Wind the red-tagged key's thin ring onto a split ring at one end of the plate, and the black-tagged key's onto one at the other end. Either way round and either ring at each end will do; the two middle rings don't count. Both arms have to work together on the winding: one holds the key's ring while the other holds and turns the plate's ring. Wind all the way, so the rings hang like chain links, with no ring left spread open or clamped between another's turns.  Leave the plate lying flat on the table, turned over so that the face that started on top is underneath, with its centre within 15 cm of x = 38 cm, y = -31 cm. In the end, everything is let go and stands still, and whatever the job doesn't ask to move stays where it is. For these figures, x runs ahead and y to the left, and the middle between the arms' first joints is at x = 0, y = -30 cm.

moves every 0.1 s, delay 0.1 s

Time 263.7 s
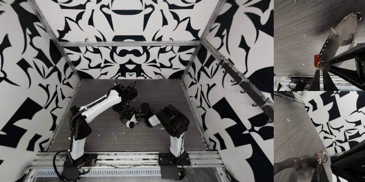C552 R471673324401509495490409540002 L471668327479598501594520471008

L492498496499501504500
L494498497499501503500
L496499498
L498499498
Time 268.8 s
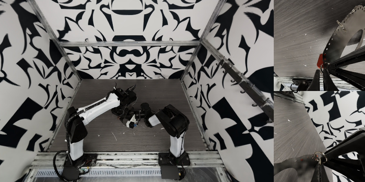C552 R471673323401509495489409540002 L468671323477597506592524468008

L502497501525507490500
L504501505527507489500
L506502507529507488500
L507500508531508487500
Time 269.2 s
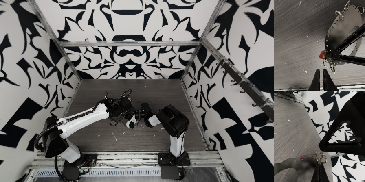C552 R471673323401509494489409540002 L465671318486595527591523466008

L509498509531508486500
L510496510532508486500
L511494513528507488500
L511494514524506490500
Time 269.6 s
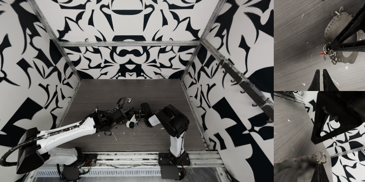C552 R471673323401509495489409540002 L463673315499586551591522464008

L512492515518503492500
L511492513512502495500
L510491510508501497500
L508493508506501498500
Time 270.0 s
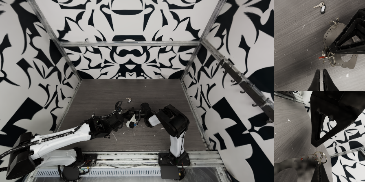C552 R471673324401509495489409540002 L464673317506578563591522464008

L506495506505501499500
L505496505504501499500
L504497503503501500500
L502499502
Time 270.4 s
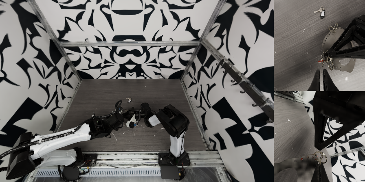C552 R471673324401509495489409540002 L465671319507575565591522465008

hold
hold
L500502500
L500502499
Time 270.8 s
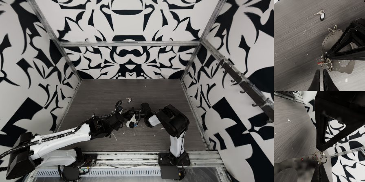C552 R471673324401509495490409540002 L466671319508574566591522464008

L500502499
L500502500
L500502500
hold
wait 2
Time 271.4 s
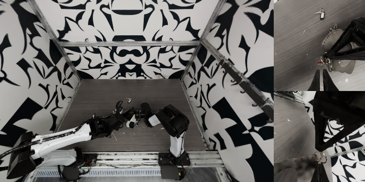C552 R471673324401509495490409540002 L466671319507575566591523464008

hold
L500501500
L501502501
L501504502
L501504503
L501504504
L502505504
L501505503
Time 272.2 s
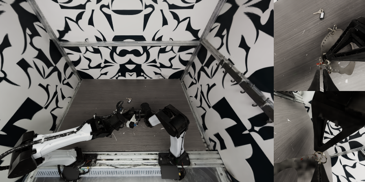C552 R471673324401509495490409540002 L467672320507575566591523464008

L500504502
L499502501
L499502501
hold
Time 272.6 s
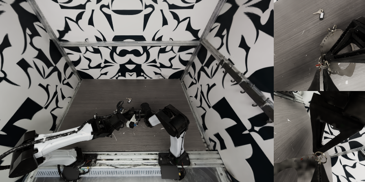C552 R471673324401509495490409540002 L467673320507574566590523464008

hold
hold
hold
hold
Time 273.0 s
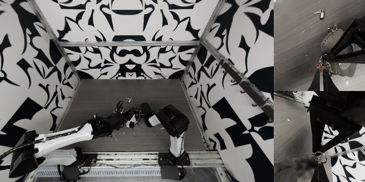C552 R471673324401509495490409540002 L467673320507575566590523464008

hold
hold
L500500500500500499491
L500499500500500499491
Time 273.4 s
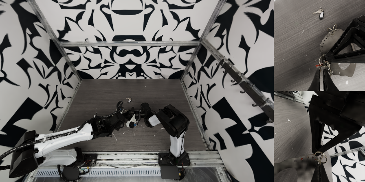C552 R471673324401509495490409540002 L467673320508575566590522464005

hold
hold
hold
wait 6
L499499500493498504498
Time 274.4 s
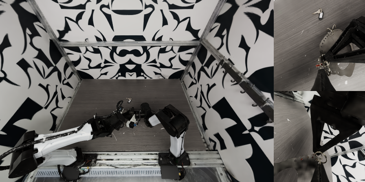C552 R471673324401509495490409540002 L467673320509575566591522464002

L499498500486495506498
L500497500480493509498
L499499499477492510498
L498501496475492511498
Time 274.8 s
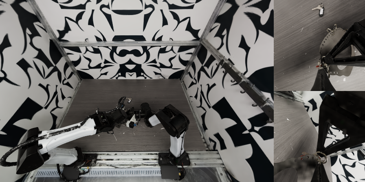C552 R471673324400509496490409540002 L468671322503582557591522464002

R500500497 L497501494475492511498
R500500497 L497501494475492511498
R500500497 L497500494475491511498
R500500497 L497500494474491511498
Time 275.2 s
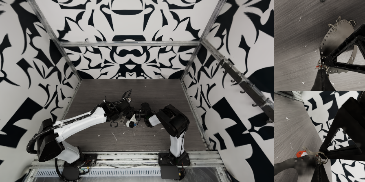C552 R471673325400509497490409540002 L469671322491593536591522466001

R500500497 L497500494474491511498
R500500497 L497499494475491511498
R500500497 L496499493475491511498
R500500497 L496499493482494509498
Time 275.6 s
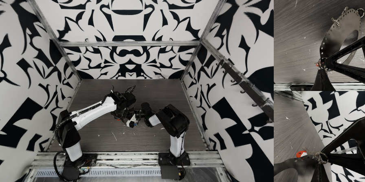C552 R472673325400509497490409540002 L469671323480597511592523468001

R500500497 L496500493488496506498
R499500497 L497500493494498504498
R499500498 L497500495496498503498
L497501496497498503498
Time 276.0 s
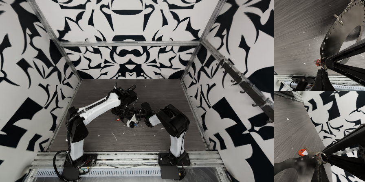C552 R472673324401509496490409540002 L469670322477597501592522468001

L497501497497498503498
L498501498498499503498
L498501498498499502498
L498501498
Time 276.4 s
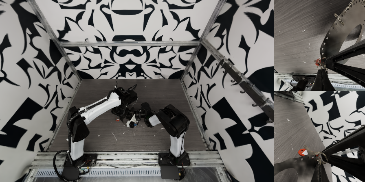C552 R471673324401509495490409540002 L469670322475597499592523469001

L498501499
R501501502 L499501499
R501500502
R501500502
R501500502
R501500502
R501500502
R500499502
hold
L499500500500500501514
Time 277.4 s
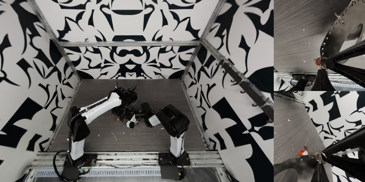C552 R471673324401509495489409540002 L469671322475597498592523469001

L499500500500500501510
L499500500500500501506
L502500502
L503500502
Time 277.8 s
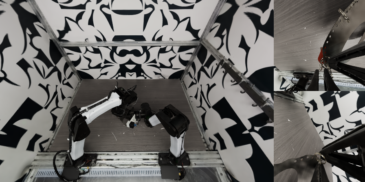C552 R471673324401509495489409540002 L468671321473596496592525469010

L503500502
L503500502
L503501504
L504501506
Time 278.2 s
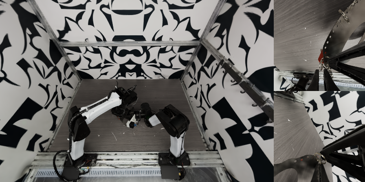C552 R471673324401509495489409540002 L468670321473596497592525469010

L504502507
L503502508
L502502508
L502502508
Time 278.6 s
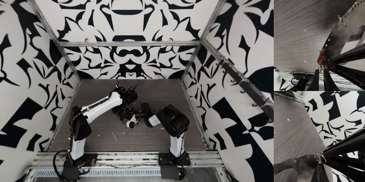C552 R471673324401509496490409540002 L469671323473596497592525470010

L502501505
L501501503
hold
hold
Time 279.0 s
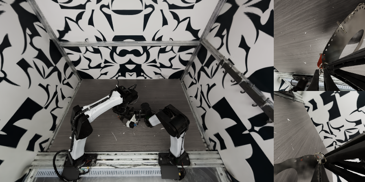C552 R471673324401509496490409540002 L469671325473596498592525471010

hold
L499500500
L498499500
L498499500
L498499499
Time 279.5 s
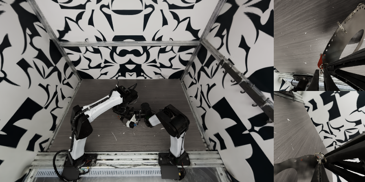C552 R471673324401509496490409540002 L469671325473596498592525470010

L498500498
L498500498
L498501498
L498502497
L498502497
L498502498
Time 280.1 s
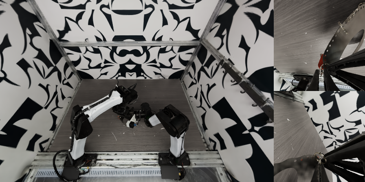C552 R471673324401509496490409540002 L469671325473596497592525470010

L499500498
hold
hold
L499498498
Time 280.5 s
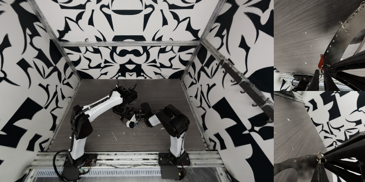C552 R471673324401510496489409541002 L468672325473596497592525470010

L499498499
L499497499
L499497499
L499498498
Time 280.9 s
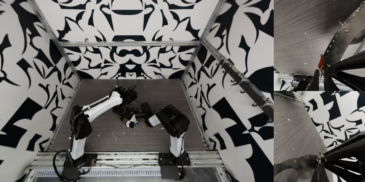C552 R471673324401510496489409541002 L468672325473596498592525469010

L500498498
L500498498
L500499499
hold
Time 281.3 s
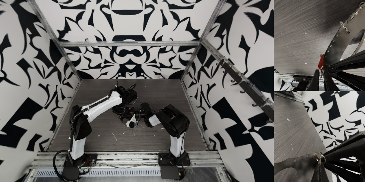C552 R471673324401509495490409540002 L468672325474597498592524470010

L499499498
L498498498
L499498498
L498498498
L498498499
L498498499
L499498499
L499498498
L499498499
L499498499
L499498499
L499498499
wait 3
L500499500501500500489
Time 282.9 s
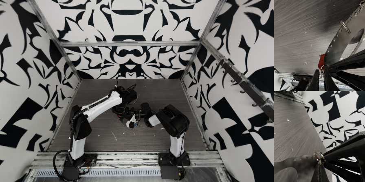C552 R471672324401509495490409540002 L468672325474596497592524470010

L500499500501500500489
R501502500
R501503500
R501503500 L498501501
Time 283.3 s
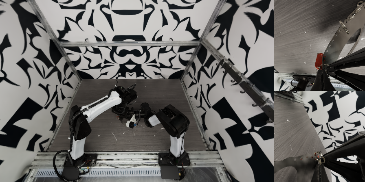C552 R471672324401509495490409539002 L468671324475597497592523470002

R501503500 L498501501
R501503500 L498501501
R501503500 L498501501
R501503500 L498501501
R501503500 L498501501
R501503500 L498501501
R501503500 L498501501
R501502500 L498501501
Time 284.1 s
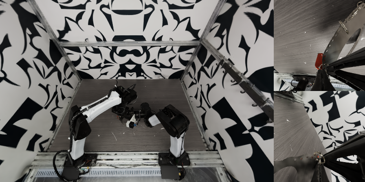C552 R471672324401509495490409539002 L468671324475597498592523470002

R501502500 L498501501
R501503500 L498501501
R501502500
R501502500
R501502499
R501502499
R501502499
R501502499493501499499 L498500500507498498498
R500503499488501499499 L498499500514495496498
R499502499483501499499 L498497500521493495498
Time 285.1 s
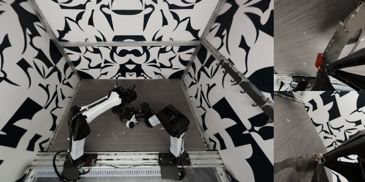C552 R471673323401510495489410542002 L469672324476597500593523471002

R499500500481502500499 L497494502524492494498
R499501501479503499499 L498494503526492494498
R499502501477503499499 L498494504527492493498
R500503502476503499499 L498496506527491493498
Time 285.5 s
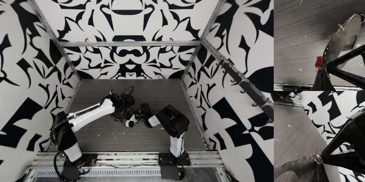C552 R471673322401509494489417554002 L468671322483596521596521480002

R499503501476503499499 L498497507527491492498
R499503501477503499499 L497497508527491492499
R499503501477503499499 L497497508527492492499
R499504501478503499499 L497497508527492492499
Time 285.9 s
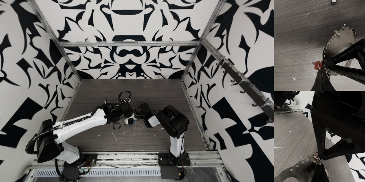C552 R470673322401510494489430571002 L468670321491589544598516489001

R498504500478503499499 L497496508528492492499
R498504500478503499499 L497497508528493492499
R499504499478503499499 L497496508529494492499
R499503499478502499499 L497496508528495491499
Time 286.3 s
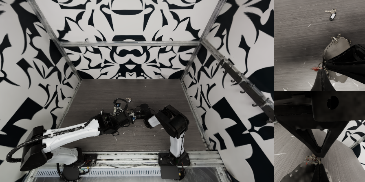C552 R470674322401510495490446583002 L468670320497575565600509495001

R499501500479502500499 L497495508529495491499
R499501500479502500499 L497494509529496491499
R499500499480502500499 L497494508529496491499
R499499498480502500499 L498493508529497492499
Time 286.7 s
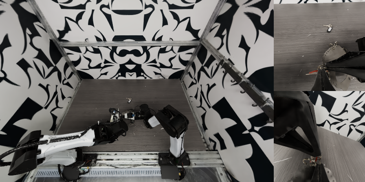C552 R470675322401511495492464593002 L468671320503556583600499497001

R499498498480502501499 L498492507529497492499
R499496498481501501499 L497491507530498492499
R498494497481501502499 L497489507530498492499
R498494497488500502499 L497488507523497494499
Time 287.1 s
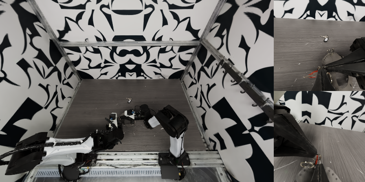C552 R470676322401512497495485599002 L468672319510533594599492493001

R498493497493499502499 L497486507515496496499
R498492496498498503499 L497485506510496497499
R498492496501497503499 L496487506507495497499
R498493496501497502499 L496490506505495497499
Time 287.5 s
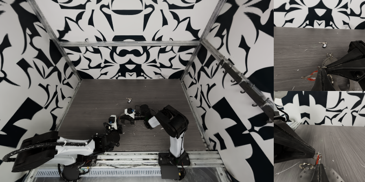C552 R471676322401512498497494600002 L468671320511521597599493490001

R498494496502497502499 L496491505504495496499
R498495496501497502499 L497492505504496496499
R498496496501498502499 L497493504503496496499
R498497496 L497494504503497497499
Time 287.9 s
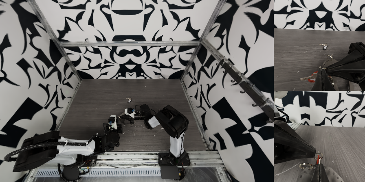C552 R470675322401511497497494600002 L468670320510519598599492491001

R499498496 L497496503502497497499
R499499496 L498497503501498498499
R499500496 L498498502
R499501496 L498499502
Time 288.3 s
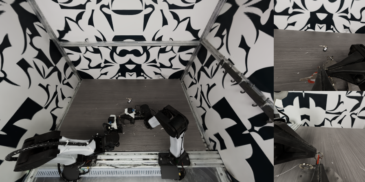C552 R470674322400510498497493600002 L468669320509517598599491493001

R499501496 L498498502
R498500495494498499499 L498499502
R498500495487499499499 L498499502
R498500495480500499499
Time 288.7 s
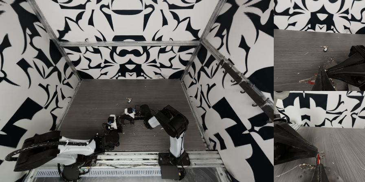C552 R470674322400509497497496600002 L467669321508517598599491493001

R498499495477500499499
R498499495475501499499
R498498495474501499499
R499498495474501499499
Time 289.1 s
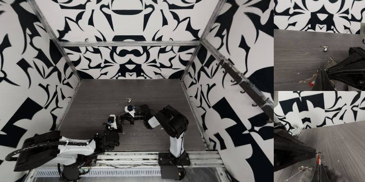C552 R470674322400509497498516599002 L467669321508517598599491494001

R500498496474502498499
R500498496481501498499
R500499497488501499499
R500499497493500499499
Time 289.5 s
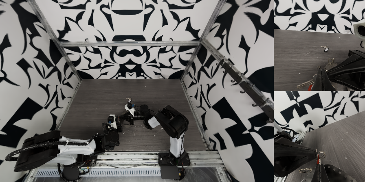C552 R470674321401509496500536593002 L467669321507517598599491494001

R500499497496500499499
R500499497
R500499497
R501500498
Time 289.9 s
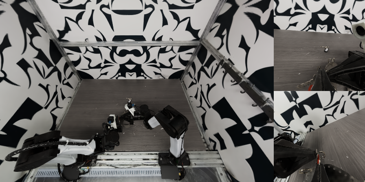C552 R470674321401509496500540592002 L467669321507517598599491494001

R501500498
R500500498
R500499500 L501500499
R499499501 L501500498500500500499
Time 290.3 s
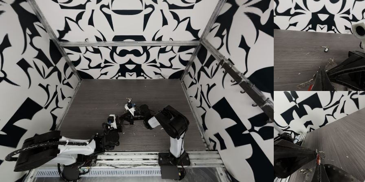C552 R470674321401510496500541591002 L467669321507517598599491494001

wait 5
R499499501
R499499501
hold
R498499501
R499499501
L502499499
L503499500
